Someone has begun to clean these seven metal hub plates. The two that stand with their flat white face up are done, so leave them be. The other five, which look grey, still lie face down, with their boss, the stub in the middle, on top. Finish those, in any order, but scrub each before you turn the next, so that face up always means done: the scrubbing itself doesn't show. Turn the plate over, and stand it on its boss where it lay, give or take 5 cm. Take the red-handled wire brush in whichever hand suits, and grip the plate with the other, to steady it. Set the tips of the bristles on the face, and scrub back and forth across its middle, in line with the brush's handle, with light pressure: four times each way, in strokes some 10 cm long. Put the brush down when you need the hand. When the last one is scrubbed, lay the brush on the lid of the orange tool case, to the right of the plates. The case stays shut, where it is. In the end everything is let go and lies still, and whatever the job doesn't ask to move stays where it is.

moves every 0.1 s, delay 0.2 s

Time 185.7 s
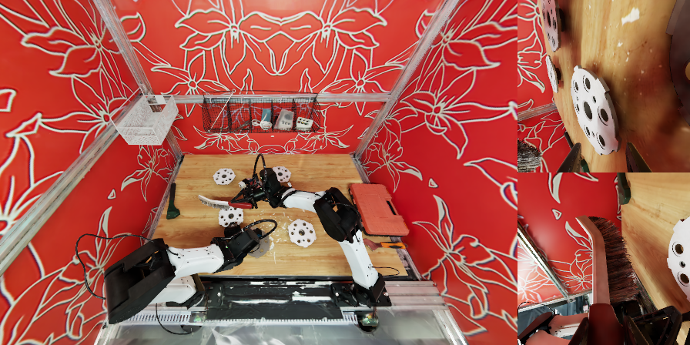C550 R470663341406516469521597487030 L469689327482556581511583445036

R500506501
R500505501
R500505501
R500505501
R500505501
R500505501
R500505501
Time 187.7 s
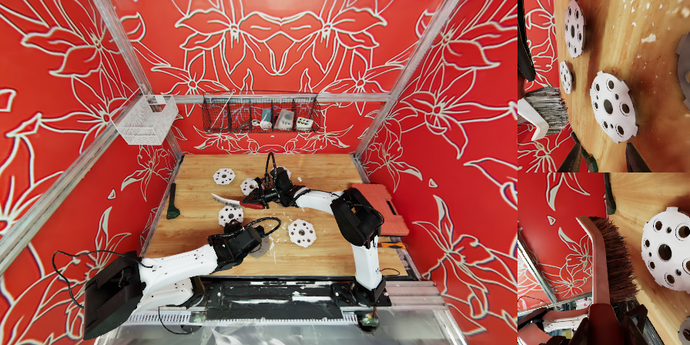C550 R484662341406527481528596495030 L472677325486556581514583445036

R539495502508508491490 L490492501494493496500
R542495502509508491490 L490494504492491493500
R549493502510509490490 L491492509491489490500
R541492503508508492490 L495494506493492491500
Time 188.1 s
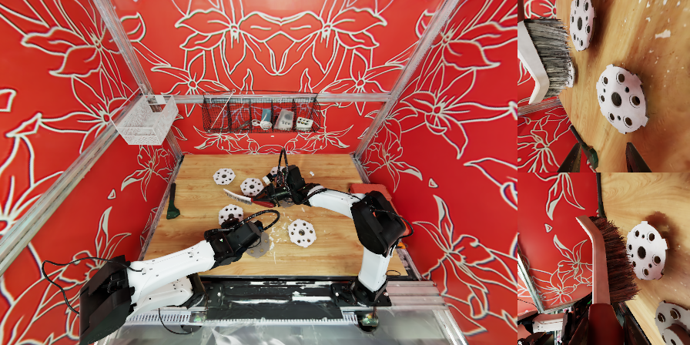C550 R496661343407536491536593503030 L470672326482560578520580443036

R541491502509508492490 L496496505492494491500
R543494500509508492490 L495498504490495491500
R549495499509509490490 L494493507490493488500
R540494500507508492490 L498494505492495490500
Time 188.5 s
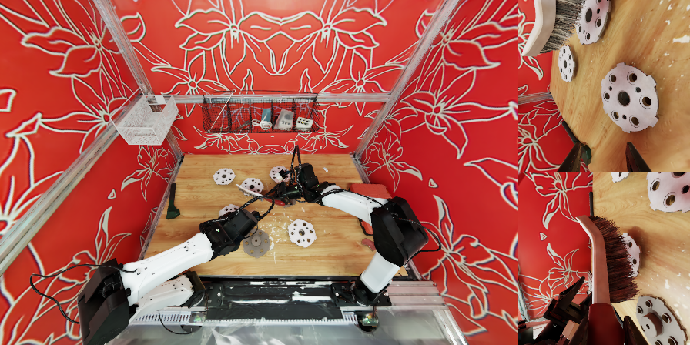C550 R508658345410543503543590509030 L468669329481565573532574442036

R540493502508508492490 L499495503491497489500
R542495501508508491490 L499495503490499488500
R549497500508509490490 L497492505489499485500
R540497500506508492490 L500493503492501488500
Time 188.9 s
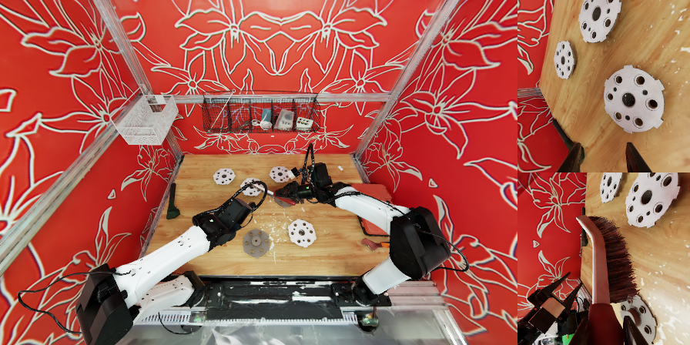C550 R520656347414548515550586513030 L466665332485572568544567440036

R538499505507507491490 L502492502491503487500
R538503509508507489490 L502490502490504485500
R540505512508508488490 L501487505490503484500
R541505519510509488490 L502486505490504483500
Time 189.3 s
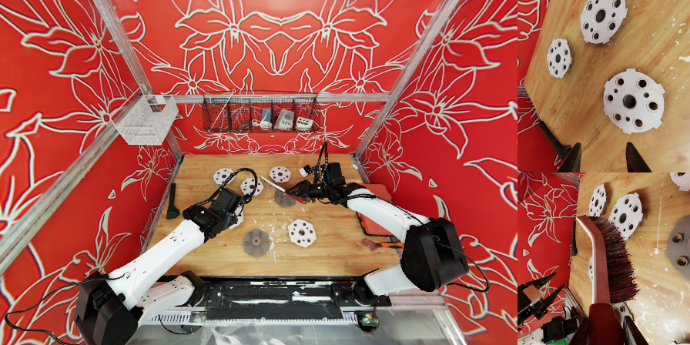C550 R531655349419553526558580516030 L464662335492578562554556437036

R539506524511509487490 L505490503489505483500
R536507527511508486490 L505493503487506483500
R535508531511508486490 L506494503486507483500
R535508536511508486490 L506493502486507482500
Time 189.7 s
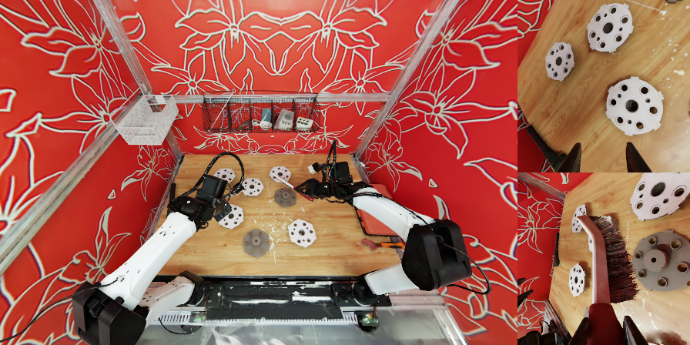C550 R542658356429559538568571518030 L462655339504581558563543435036

R535507539512509486490 L507492501487508482500
R535504541514509486490 L507492501487508482500
R535501542515509486490 L508492501487508481500
R536500542515509486490 L508492501487508481500
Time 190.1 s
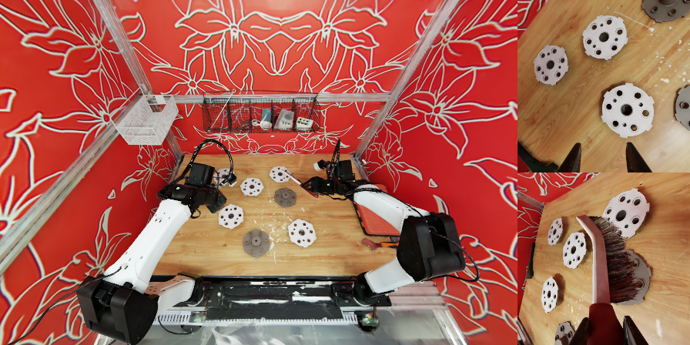C550 R552663365440565547579559518030 L460651342518585550567526431036

R535502543516507486490 L507491500486508480500
R533505544517505486490 L507489500485508478500
R527504539516504487490 L508490499487508480500
R522510537518499487490 L509492497488507481500
